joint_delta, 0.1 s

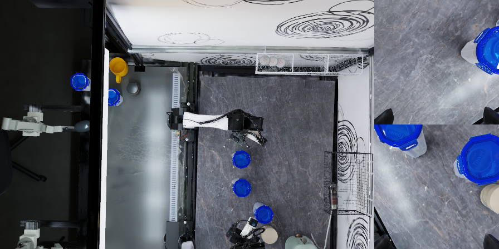R joints 15 85 91 -84 -16 -48, 264 -189 244, 13 32 -94, 90 -43 -2, 93. L joints -2 77 81 -76 11 31, 276 260 236, 29 -21 -93, -57 -82 1, 94. Camera 23 256 2016, -1 2 -100, 100 2 -1

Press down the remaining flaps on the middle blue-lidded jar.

R499485490506492496501
